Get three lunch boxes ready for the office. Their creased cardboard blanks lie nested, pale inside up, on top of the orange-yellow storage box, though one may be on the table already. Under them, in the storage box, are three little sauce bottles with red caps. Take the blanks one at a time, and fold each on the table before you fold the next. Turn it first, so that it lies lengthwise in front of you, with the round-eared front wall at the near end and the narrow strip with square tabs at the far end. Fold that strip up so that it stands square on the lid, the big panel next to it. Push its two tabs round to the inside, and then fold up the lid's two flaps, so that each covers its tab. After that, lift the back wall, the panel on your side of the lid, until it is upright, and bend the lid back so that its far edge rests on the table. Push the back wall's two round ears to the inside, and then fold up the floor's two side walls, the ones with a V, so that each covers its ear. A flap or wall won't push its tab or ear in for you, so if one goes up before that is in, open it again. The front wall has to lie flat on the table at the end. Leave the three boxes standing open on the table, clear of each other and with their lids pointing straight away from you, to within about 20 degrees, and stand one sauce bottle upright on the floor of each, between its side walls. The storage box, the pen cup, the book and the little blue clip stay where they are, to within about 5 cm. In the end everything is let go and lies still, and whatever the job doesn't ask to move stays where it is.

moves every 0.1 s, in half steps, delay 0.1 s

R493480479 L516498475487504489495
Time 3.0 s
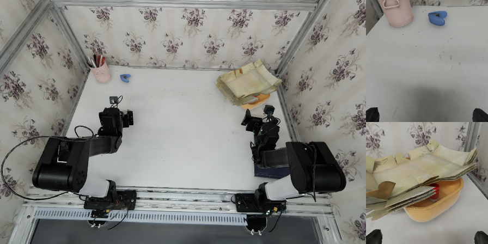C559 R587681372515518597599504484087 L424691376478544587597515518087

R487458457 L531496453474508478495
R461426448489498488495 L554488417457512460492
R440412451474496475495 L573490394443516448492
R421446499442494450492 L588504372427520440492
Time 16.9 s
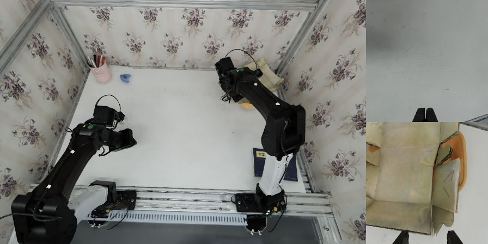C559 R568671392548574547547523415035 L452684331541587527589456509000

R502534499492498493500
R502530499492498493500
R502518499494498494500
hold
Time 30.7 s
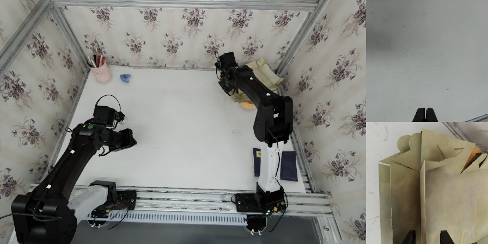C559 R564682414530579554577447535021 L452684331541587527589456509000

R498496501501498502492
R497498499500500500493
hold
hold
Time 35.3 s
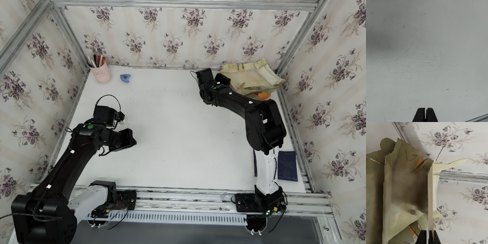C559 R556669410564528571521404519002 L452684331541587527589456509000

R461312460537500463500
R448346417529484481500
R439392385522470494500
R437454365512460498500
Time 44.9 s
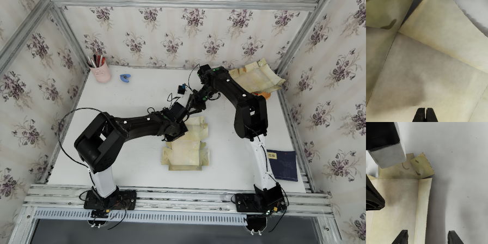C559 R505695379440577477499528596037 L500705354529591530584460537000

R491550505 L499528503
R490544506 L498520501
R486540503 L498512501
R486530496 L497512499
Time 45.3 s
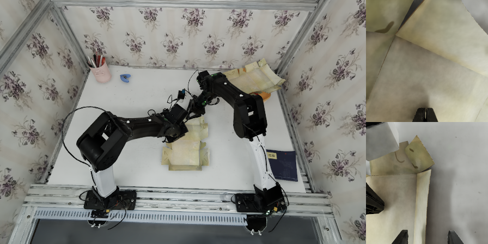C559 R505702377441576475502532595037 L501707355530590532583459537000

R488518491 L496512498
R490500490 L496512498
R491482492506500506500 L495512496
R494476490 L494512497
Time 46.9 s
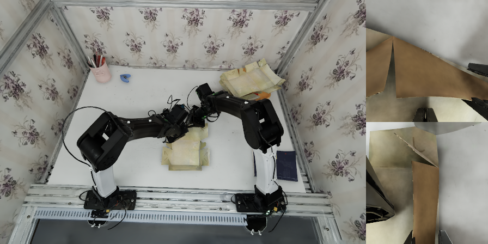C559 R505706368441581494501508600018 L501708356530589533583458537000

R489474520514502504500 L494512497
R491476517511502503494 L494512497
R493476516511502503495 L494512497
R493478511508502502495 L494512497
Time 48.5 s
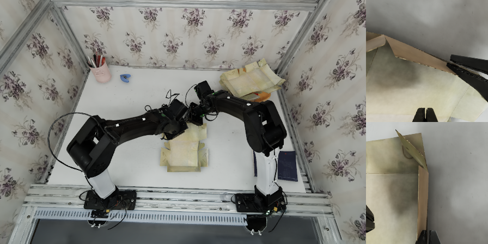C559 R502701369439579500501501600002 L498695356531589534583457536000

R508518509 L373446547501538490500
R506518506 L418482563501538493500
R506516506 L457498586501534493500
R506518503 L504520560503528494500
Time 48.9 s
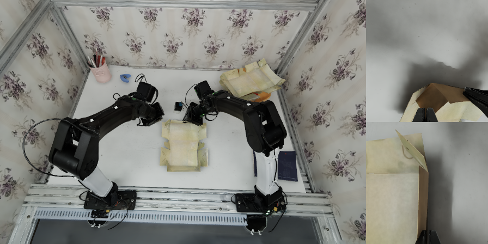C559 R501700370439579500501500600002 L476690368536588532583455531000

R508516502 L529534515501522495500
R505512501 L533522481503516494500
R504506500 L534510483505512493500
R503504498 L523498496507508492500
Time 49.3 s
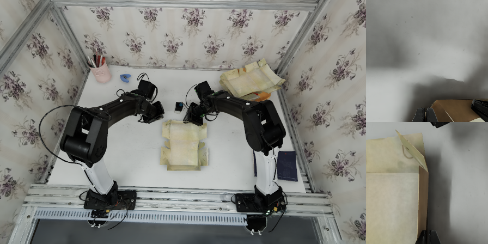C559 R502702370439579500501501600002 L477697371538588527586455526000

R503504498 L514488504507506492500
R503504498 L510484506505504493500
R503504498 L509484504503504494500
R502504499 L508486502503504494500
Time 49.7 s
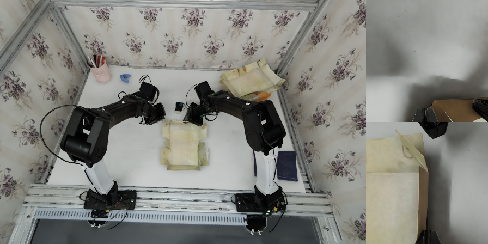C559 R502702370439579500501501600002 L479698371539588528586454524000

R502504499 L508486502501504495500
R502504499 L506486503502504496500
R501502497 L505488501
L504488502
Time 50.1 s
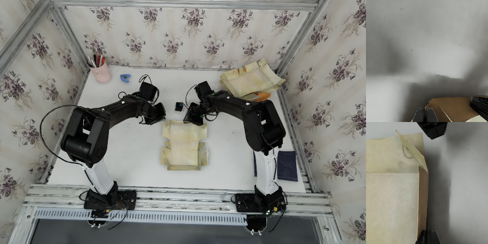C559 R502702370439579500502501600002 L479698371541587527585453523000

L502490503
L500490504
L502490503
L501492502
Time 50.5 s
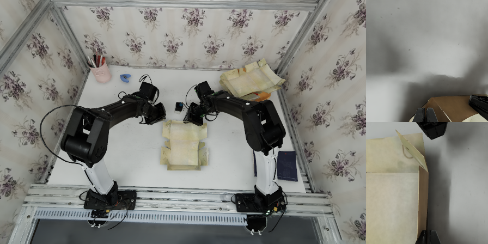C559 R502702370439579501502501600002 L480697371542587527585452522000

L500494500
L497496499
L497496499
L499496498
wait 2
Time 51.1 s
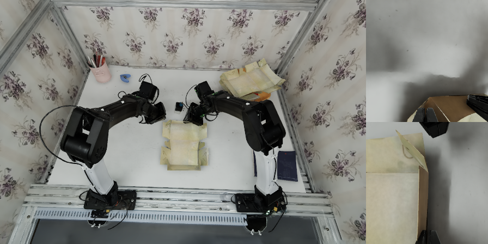C559 R502702370439580501502501600002 L480696371542586528585452522000

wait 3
L499520489500496500500
L496536477
L505542465
L518536462
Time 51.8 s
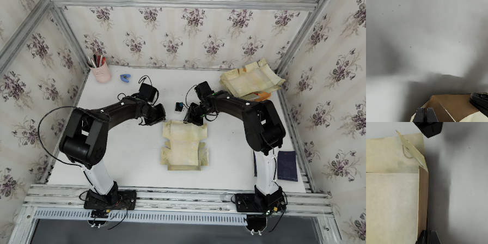C559 R502703370440580500502501600002 L479699368541587528585452522000

L529520474
L532512484503494498500
L532510491503494498500
L528512493502492499500
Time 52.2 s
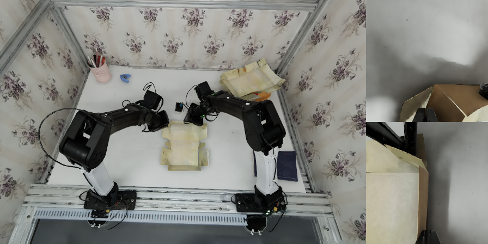C559 R503703370440580500502501600002 L484702363542587527586453521000

L525514495502492499500
L519514496500492500500
L498502492499494498500
L477488488497494499500
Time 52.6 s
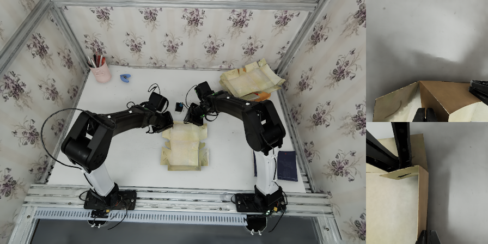C559 R503703370440580500502501600002 L488701362542586528585452520000

L488488459495478507500
L503494429493462516500
R499498503500500500526 L535526432489462518500
R501498502500500500526 L555552448488466516500
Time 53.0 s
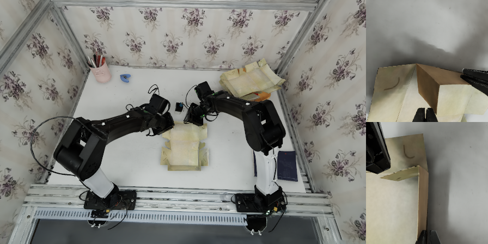C559 R503703370440580500502501600006 L490697356539586532585453525000

R499498503500500500517 L539562484491470512500
R498498501 L528556509493474508500
L514542520500480504500
L509536520503486501500
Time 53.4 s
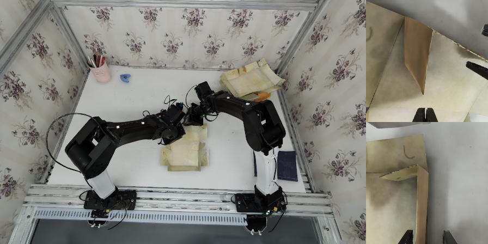C559 R503703370440580500502501600027 L498703350531590530585460534000

L502536512503490501500
L499538507501492502500
L497536502499494503500
L495536499498494504500
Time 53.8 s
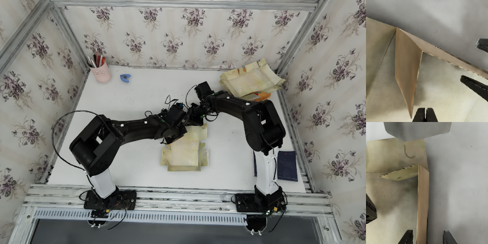C559 R503703370440580500502502600027 L500704353531589534583457536000

R508472502 L491534496496496505500
R519446501 L490534494496496505500
R543418503490522503500 L490534494497496506500
R566394506481546506500 L490534494497496506500
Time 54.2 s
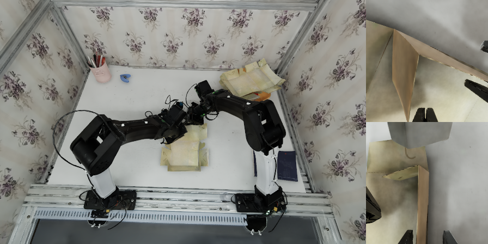C559 R504701370441580499502503600027 L500705353531589534583457536000

R577404509465584511495 L492528493496496505500
R577432509451612514495 L495516496
R572474505435628516492 L496508498
R571496515431638516492 L496508498
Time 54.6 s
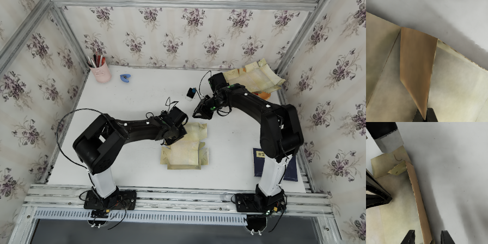C559 R515689372439579509539520590022 L499708353530589533583458538000

R572496526433646515492 L496508498
R574486534437650515492 L496508498
R562494524442648515494 L496508498
R554510513444644516495 L496508498
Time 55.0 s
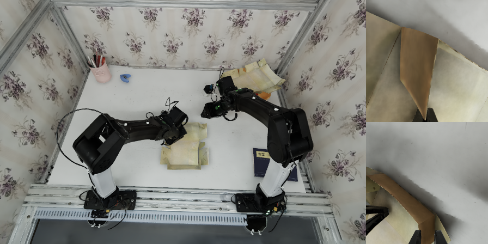C559 R526691373448583519583545533010 L499708353530589533583458538000

R527528494462604510495 L496508498
R505532488481566506495 L496508498
R494514497500534504500 L496508498
R490492506509518504500 L496508498
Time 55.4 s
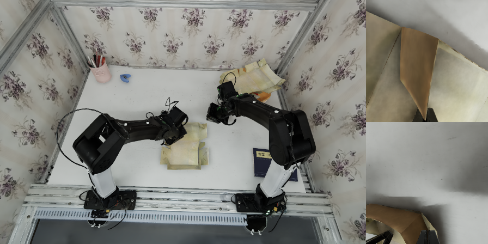C559 R531698370457588522586547480000 L499708353530589533582458538000

R495478515514512504500 L496508498
R497476515513508502500 L496508498
R499478510513504502500 L496508498
R499478507512504500500 L496508498
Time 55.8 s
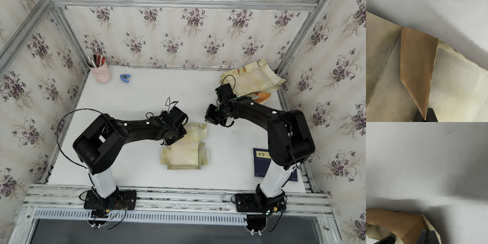C559 R530699370457587524584548475000 L499708353530589533582458538000

R491498496512502500500 L496508498
R484522484507500501500 L496508498
R477534472 L496508498
R476532470 L496508498
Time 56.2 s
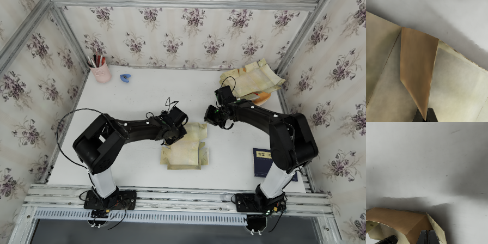C559 R528699368457586528584550477000 L499708353530589533582458538000

R471518477 L496508498
R468508484 L496508498
R467502491 L496508498
R469502494 L496508498
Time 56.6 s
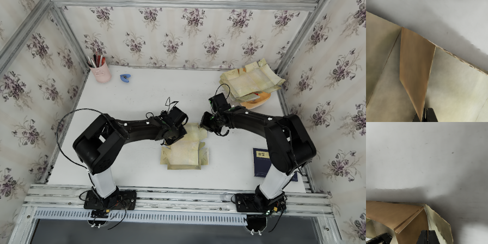C559 R523703363457586527584549477000 L499708353530589533582458538000

R476502498 L496508498
R480504502 L496508498
R502492496 L496508498
R519478494 L496508498
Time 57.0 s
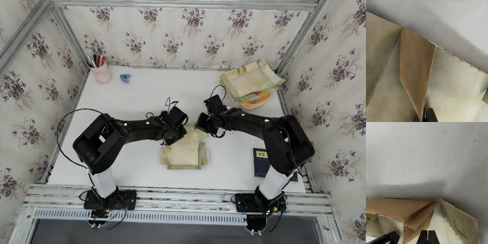C559 R519703362457585529584550478000 L499708353530589533582458538000

R550452487 L496508498
R578434479498498497500 L496508498
R606446465495488496500 L496508498
R615468448492476493500 L496508498
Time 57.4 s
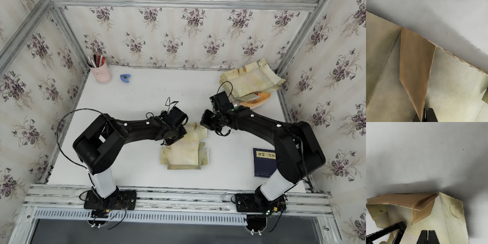C559 R526693363456583533583552478000 L499708353530589533582458538000

R583516444489472493500 L496508498
R544550447487472494500 L496508498
R510558460489476497500 L496508498
R497548474490484499500 L496508498
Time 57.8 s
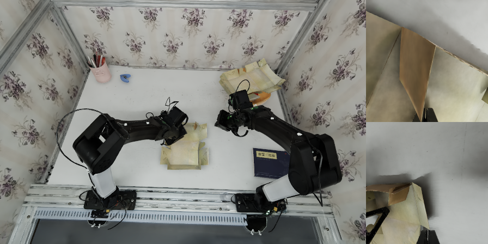C559 R539692358456585529585550484000 L499708353530589533582458538000

R495532491494490501500 L496508498
R495524499496492500500 L496508498
R496520498496494500500 L496508498
R498518497496494500500 L496508498
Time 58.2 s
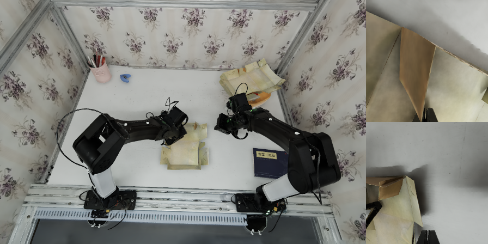C559 R539694356455585527586549486000 L499708353530589533582458538000

R497518495494496501500 L496508498
R499518494494496501500 L496508498
R499516494494496501500 L496508498
R500510496 L496508498
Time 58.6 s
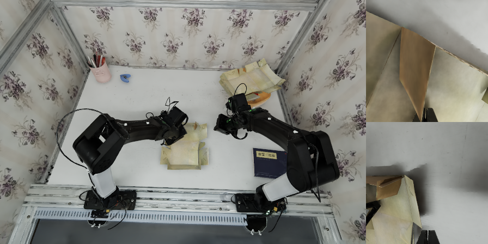C559 R538696356455586525586549487000 L499708353530589533582458538000

R501504497 L496508498
L496508498
L496508498
L496508498
